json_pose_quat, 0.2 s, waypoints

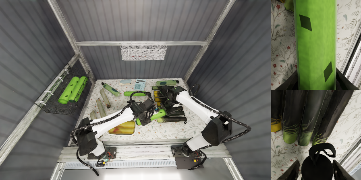R 255 -187 136, -4 0 -100, -94 -34 4, 57. L 194 -22 144, 12 -33 -94, -94 -34 -1, 53. Camera -53 57 795, 63 -1 -77, -2 -100 -1
{"right": {"position": [0.255, -0.187, 0.136], "rotation": [0.012, 0.818, -0.575, -0.014], "gripper": 0.057}, "left": {"position": [0.194, -0.022, 0.144], "rotation": [0.101, 0.804, -0.566, 0.149], "gripper": 0.053}}

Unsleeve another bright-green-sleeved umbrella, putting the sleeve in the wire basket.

{"right": {"position": [0.255, -0.187, 0.137], "rotation": [0.000, 0.816, -0.578, -0.011], "gripper": 0.049}, "left": {"gripper": 0.012}}
